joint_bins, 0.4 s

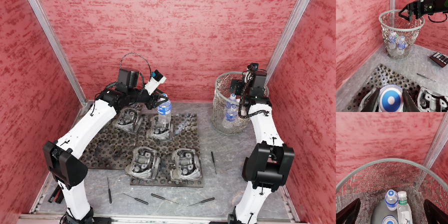R joints -8 107 102 -16 0 1, 565 -384 323, 92 -14 -37, -15 -99 1, 89. L joints -26 106 114 -37 30 16, 430 -3 352, 44 -78 -43, -87 -50 1, 29. Camera -134 -41 882, 67 2 -74, 3 -100 0

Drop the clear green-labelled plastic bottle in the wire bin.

134 92 95 139 66 119 255 128 128 128 128 128 128 39
